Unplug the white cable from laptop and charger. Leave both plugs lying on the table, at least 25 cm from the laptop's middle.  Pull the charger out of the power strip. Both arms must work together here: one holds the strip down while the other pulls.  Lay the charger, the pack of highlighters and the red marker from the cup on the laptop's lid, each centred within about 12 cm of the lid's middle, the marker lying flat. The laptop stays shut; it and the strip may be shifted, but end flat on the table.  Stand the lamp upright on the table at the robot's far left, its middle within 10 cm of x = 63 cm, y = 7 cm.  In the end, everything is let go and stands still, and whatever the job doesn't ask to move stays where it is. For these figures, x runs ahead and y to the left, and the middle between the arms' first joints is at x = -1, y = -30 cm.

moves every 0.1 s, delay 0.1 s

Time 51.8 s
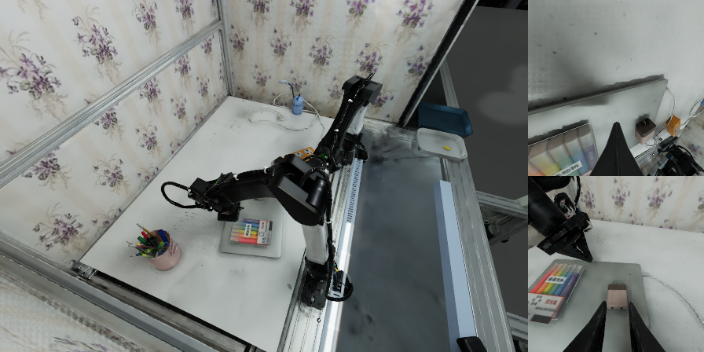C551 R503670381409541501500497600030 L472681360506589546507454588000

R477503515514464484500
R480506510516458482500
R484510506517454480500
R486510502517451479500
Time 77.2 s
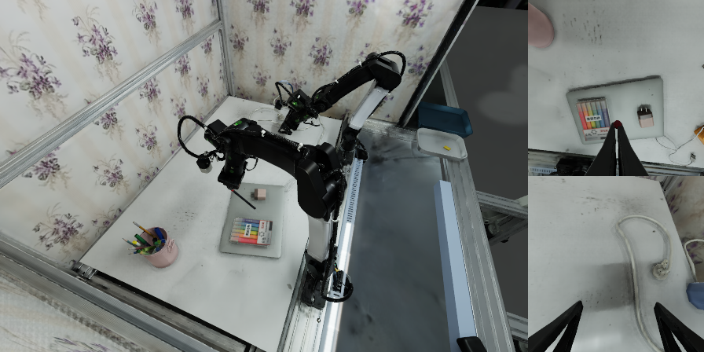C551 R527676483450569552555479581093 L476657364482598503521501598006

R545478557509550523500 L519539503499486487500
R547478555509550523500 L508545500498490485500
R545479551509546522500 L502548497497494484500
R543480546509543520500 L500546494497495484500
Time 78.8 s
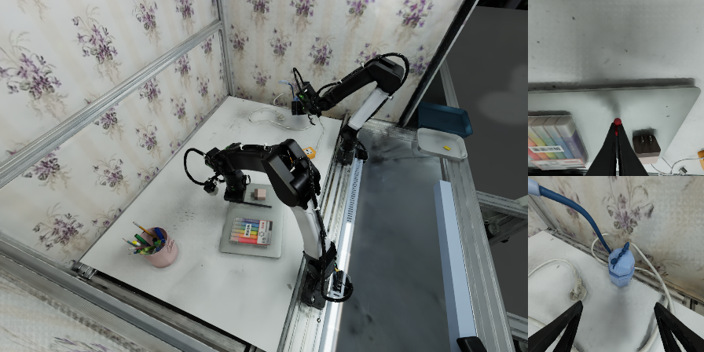C551 R549670508486550585599500516093 L476683369503600504511496599006

L506512488495499497500
L507511488495499497500
L507511487495499496519
L507511487495499496519
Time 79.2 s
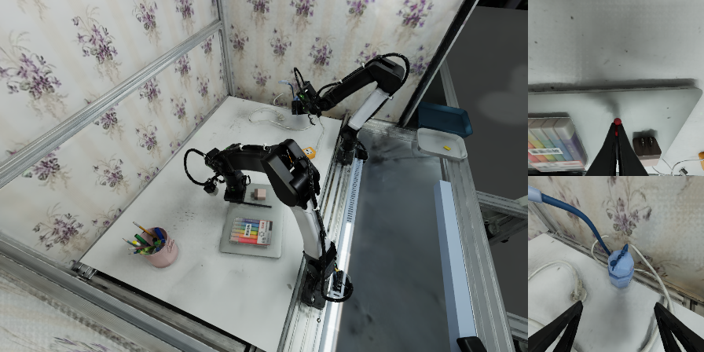C551 R549669508486550586599501515093 L476684369503600504511496599012

L506509488495499497512
L504504491497499498500
L502500495
L501499497
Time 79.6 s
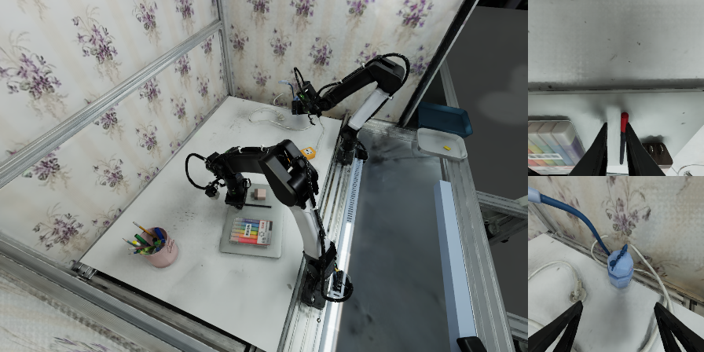C551 R550670508486550586599501515093 L477687367506600501510499600024

L501490498499500503500
L501482498500500507500
L500466499501500514500
L498450502503500520500
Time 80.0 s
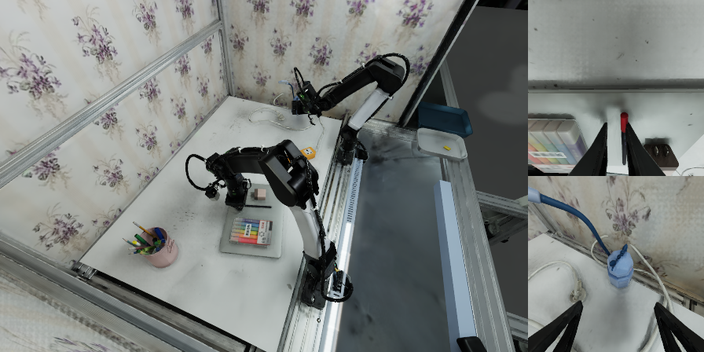C551 R550670508486550586599501515093 L477686364504600498510502600024

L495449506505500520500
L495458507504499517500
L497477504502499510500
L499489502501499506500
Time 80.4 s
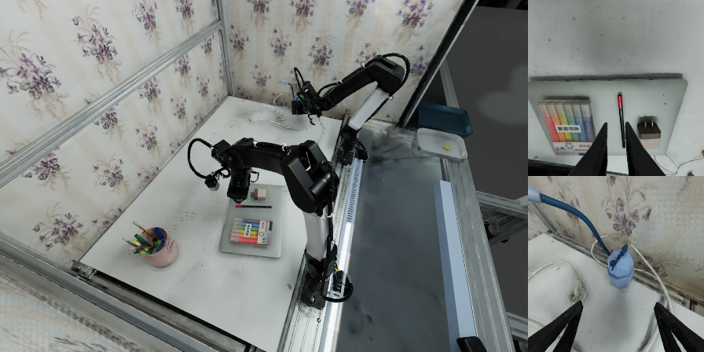C551 R549670508486550586599501516093 L476673365487599501510501599024

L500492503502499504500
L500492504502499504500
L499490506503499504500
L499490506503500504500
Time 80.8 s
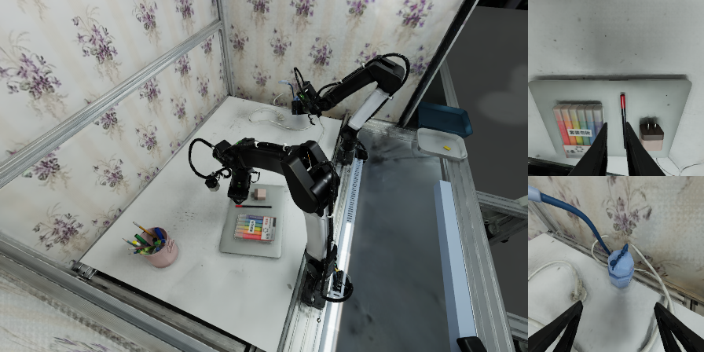C551 R549670508486550585599501516093 L477674364487599499509502600024

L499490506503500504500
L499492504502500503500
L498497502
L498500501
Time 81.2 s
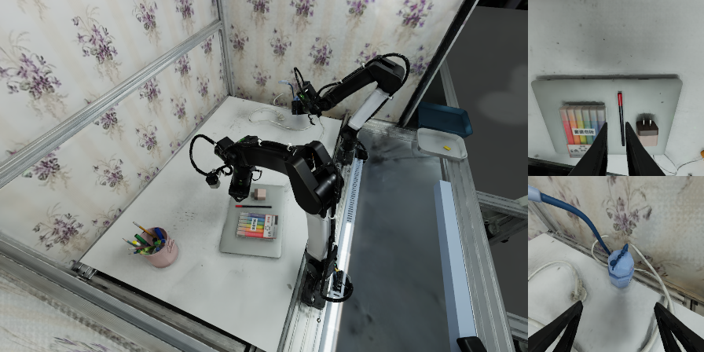C551 R549670508486550585599501516093 L477671365484599501509500600024

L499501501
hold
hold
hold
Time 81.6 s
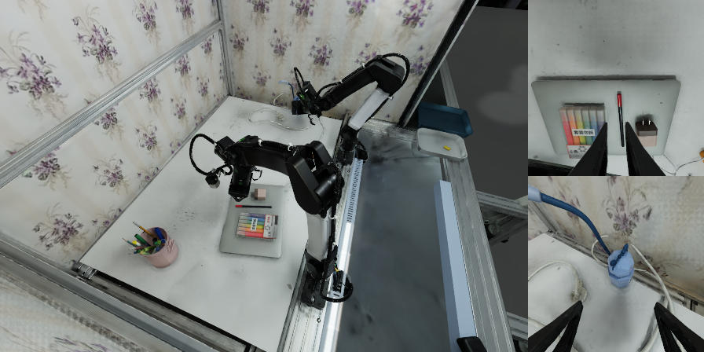C551 R549670508486550585599501516093 L477671365484599501509500600024

hold
R502504507500497499492 L497499501502503503540
R502508515500494499492 L494498502504507506540
R501515528500489500495 L486493505508515513540
R494519538501484501500 L479487508513522520532
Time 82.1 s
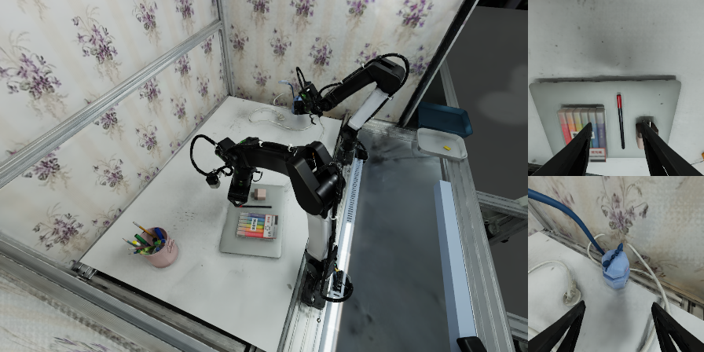C551 R553673512487552585599500516086 L477672365481598504514499599071

R485519538502484501500 L471482513516528526523
R476514535504486503500 L465479515518531529508
R470505530506488505500 L462477520520533531500
R471500531507492506500 L463476523521535532500
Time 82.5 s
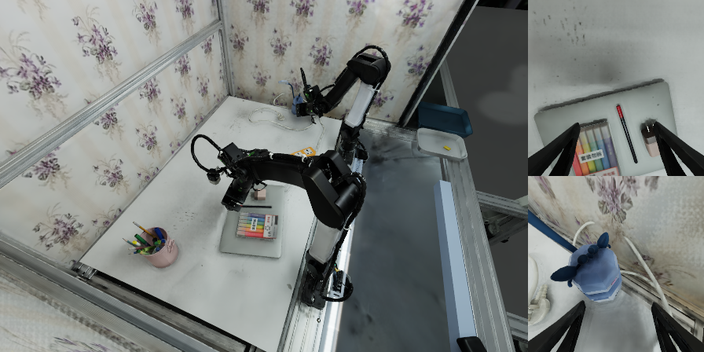C551 R553685521481557580597497525086 L471670365463590524539491592094

R476493528507495506500 L463473525521536533500
R481492523507496505500 L463469527522537535500
R485492517505497504500 L467467528521535534500
R488494514504498503500 L471466527520533533500
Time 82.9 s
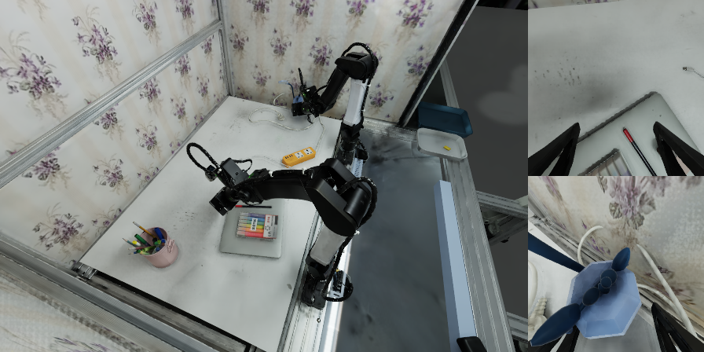C551 R549685527477553581596499527086 L462668367453573549565491576094

R490495511503498503460 L478469525516527527500
R491495508503498502460 L484476521513522521500
R493490506503498502460 L492484515509516514500
R494485505503499501460 L496490511506511510500
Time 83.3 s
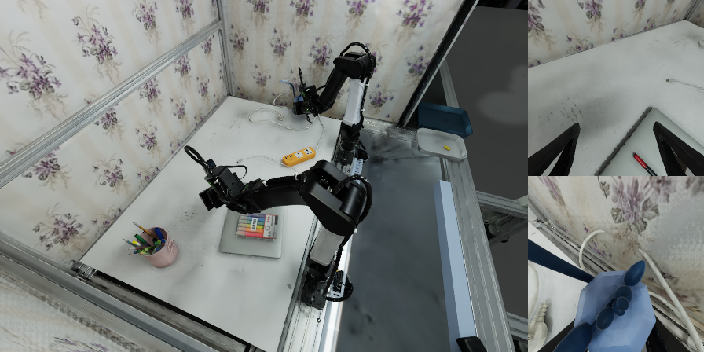C551 R549685528476553582596500528059 L457662371451556566579497561094

R494474504503499501460 L498493508504508506500
R494464503503499502460 L498496506503506505500
R493463505504499502490 L498498505502505503500
R493469506503499502490 L497498504502504503500
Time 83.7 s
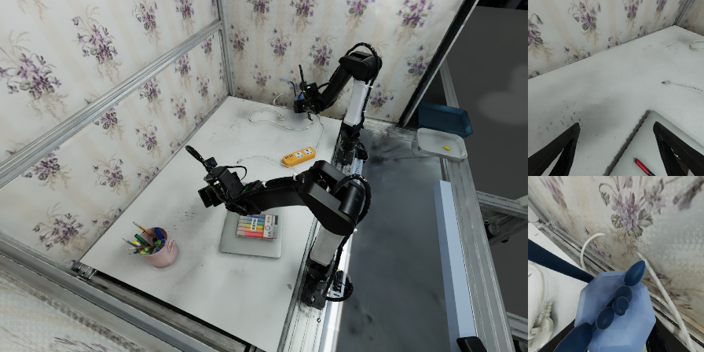C551 R549678528476552582596500528059 L457660372452553569581498558094

R494482505 L498499503502503502500
R495489504 L498498502502502502500
R493489505 L499497501
R491486506504499503490
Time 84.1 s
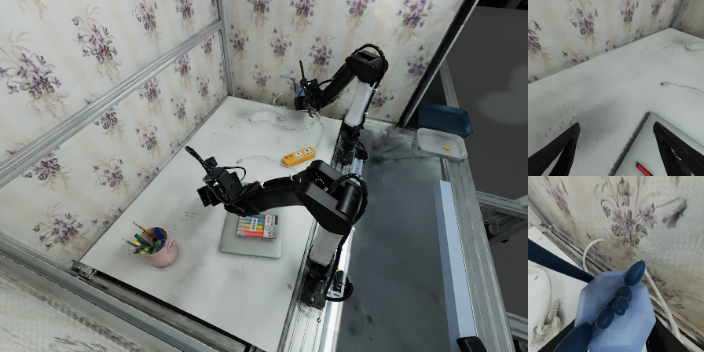C551 R550678527477555581596499528059 L456660373452551572583499556094

R490484508505499503490
R492485508505499503490 L500502499
R494488506504500503490 L500502499
R496492503503500502490 L500502499
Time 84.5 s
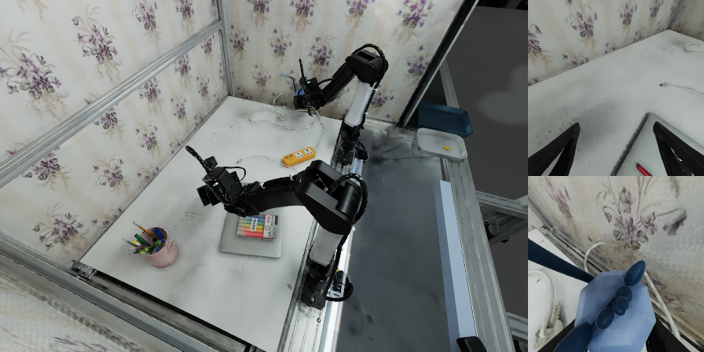C551 R548675529476552582596500528059 L456660373453550572583499555094

R497494502 L500502499
R498495501
R498497501
R499498500
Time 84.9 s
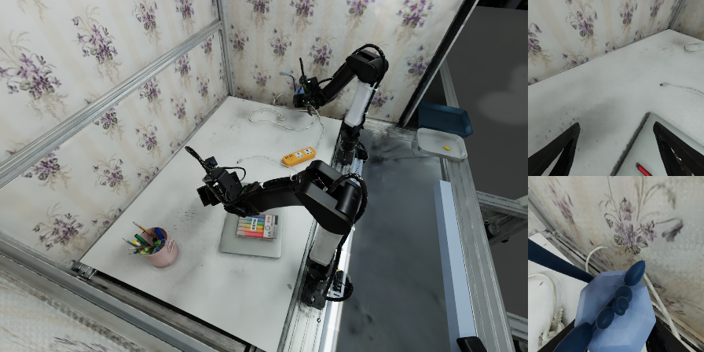C551 R548674529475551583596500528059 L456660373453551572583499555094

hold
hold
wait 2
R493501492500498500490
R486501485500496500490
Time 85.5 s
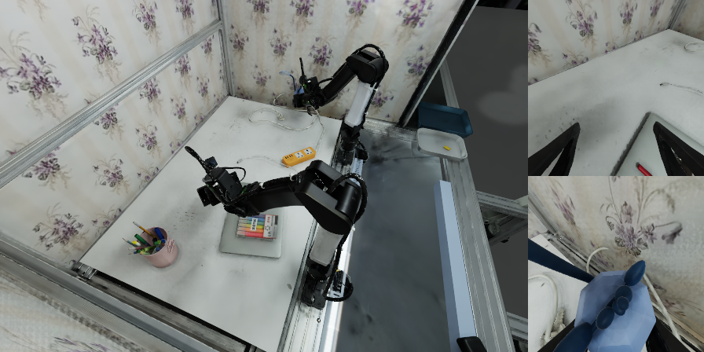C551 R547674529475550583596500529059 L456660373453551572583499555094

R469501468499492500490
R459502455499490500490
R451505444498489500490
R451508440497489499490
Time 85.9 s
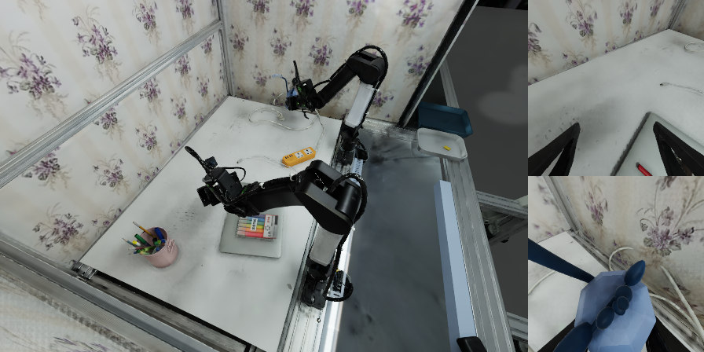C551 R532671516461547579590501543059 L456660373453551572583499555094

R452509441497491498490
R452510443497492497490
R452513444497492496490
R454517445497492494490
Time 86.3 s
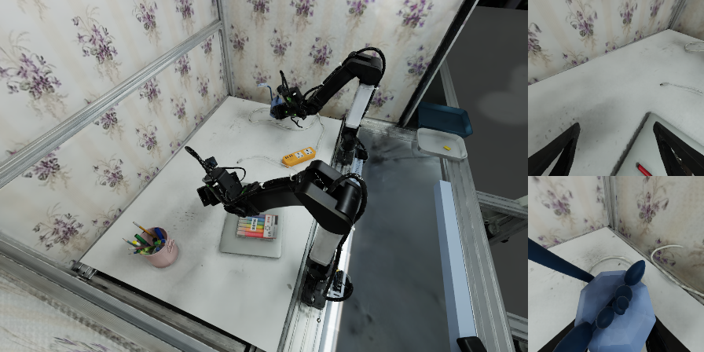C551 R510669494446546571581503559059 L456660373453551572583499555094

R455517445498492494490
R454517445498491494490
R453517445499490494490
R453517446499490493490
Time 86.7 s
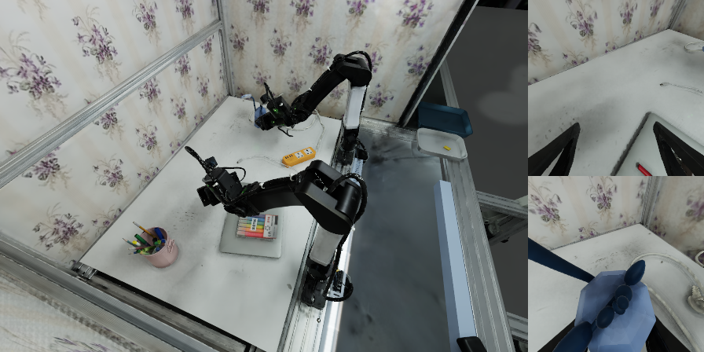C551 R491669473436546561570504571059 L456660373453551572583499555094

R452517446500490493490
R452518446500489493490
R451520445500489492490
R451522445501488492490
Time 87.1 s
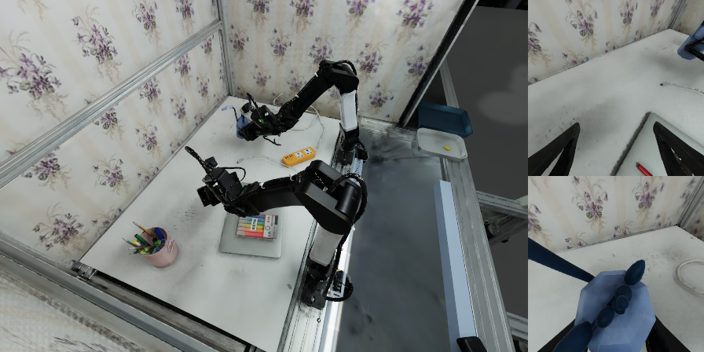C551 R471667453427545551559505581059 L456660373453551572583499556094

R450523444501487491490
R451525443502485490490
R454527446502486490490
R457530449503486489490
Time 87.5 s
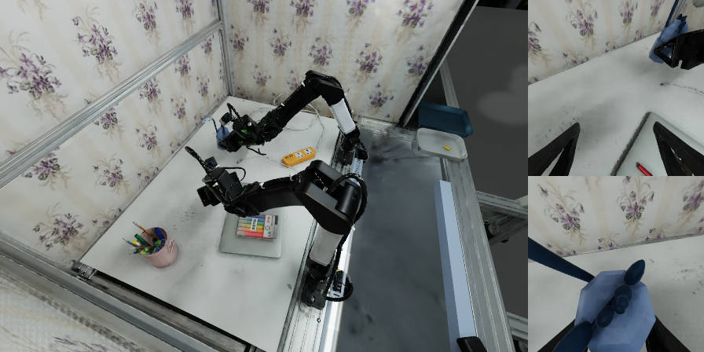C551 R451666434419544540547507588059 L456660373453551572583499556094

R465535457503489489490
R470539463503490489490
R484547477503493488490
R494552489503496489490
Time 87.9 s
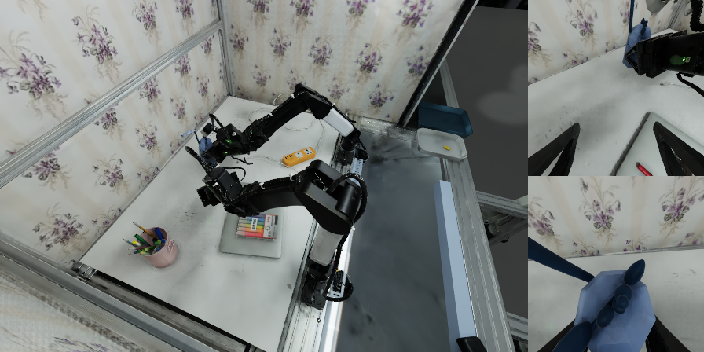C551 R437668419416544532538506592059 L456660373453551572583499556094

R503552498503498489490
R505547501503499491490
R504539501502499492490
R503533501501499494490
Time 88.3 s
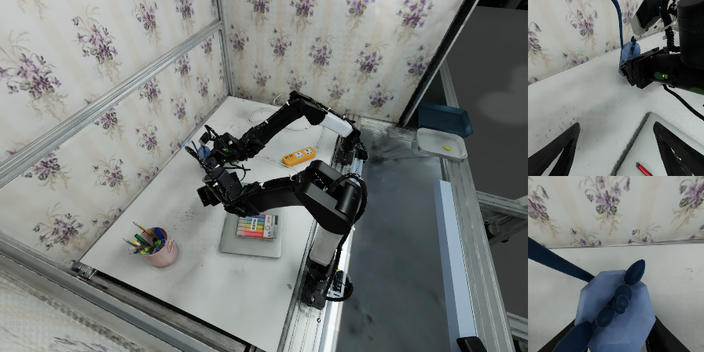C551 R437676419418547532537503593059 L456660373453551572583499556094

R503531501501499495490
R503530501501499495490
R503529501501499495490
R504530501501499494490
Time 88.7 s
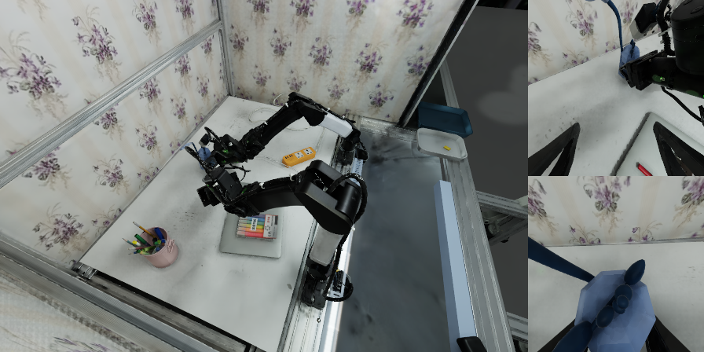C551 R437678419418547532537503593059 L456660373453551572583499556094

R504529501501499494490
R504529501501499494490
R504528501501499494490
R504527501501499495490
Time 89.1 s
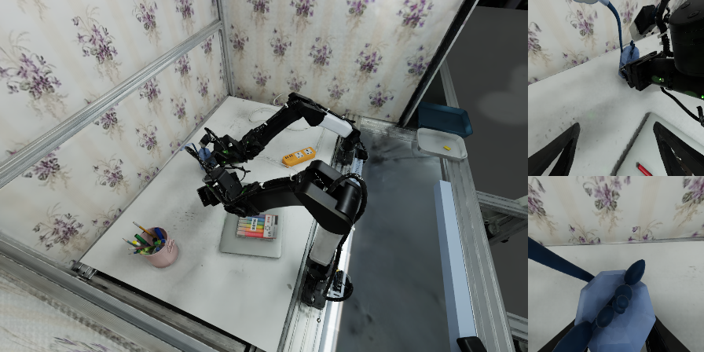C551 R437679419418547532537503593059 L456660373453551572583499556094

R504524501501499495490
R503516502501499497490
R502507502
R502502502
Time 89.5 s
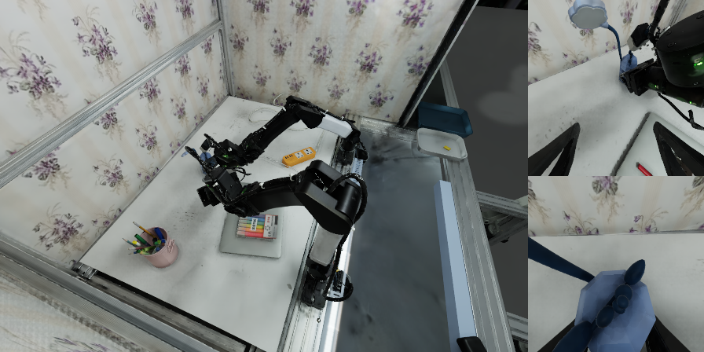C551 R438685418419550531536501593059 L456660373453551572583499556094

R501501503
R501500502
R501500502
hold
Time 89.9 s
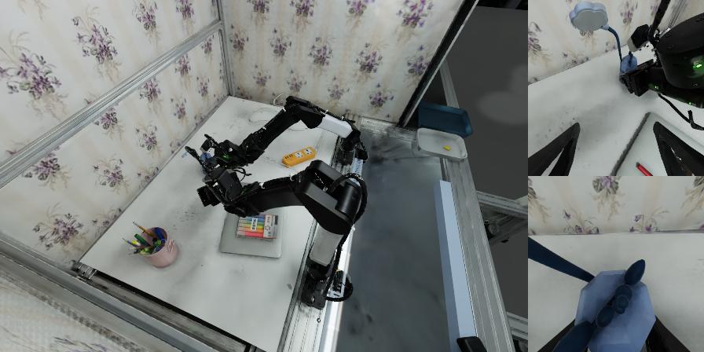C551 R438685418419550531536501593059 L456660373453551572583499556094

hold
hold
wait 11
R501500500500501499536
R501501500500501499536
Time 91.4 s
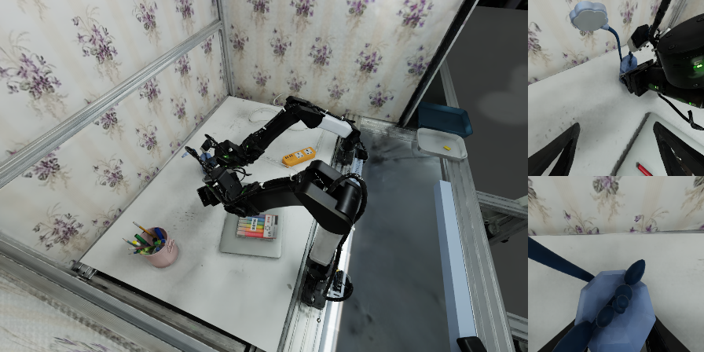C551 R438685418419550531536500593063 L456660373453551572583499556094

R501500501500501499530
R498497501
R497495500
R497494499
